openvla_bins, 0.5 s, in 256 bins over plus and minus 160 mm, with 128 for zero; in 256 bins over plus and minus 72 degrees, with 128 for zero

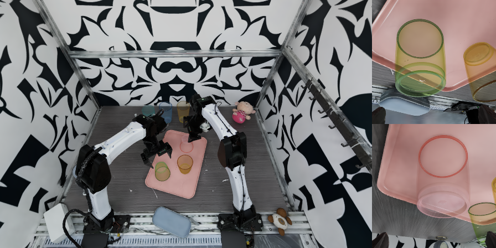R 8 53 930, -42 60 68, 27 80 -54, 90. L -123 182 828, 25 78 57, 86 -45 25, 90. Camera 902, 1 -62 -79

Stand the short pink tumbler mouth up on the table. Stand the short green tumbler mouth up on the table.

128 128 128 128 128 128 255 128 128 128 127 129 128 255
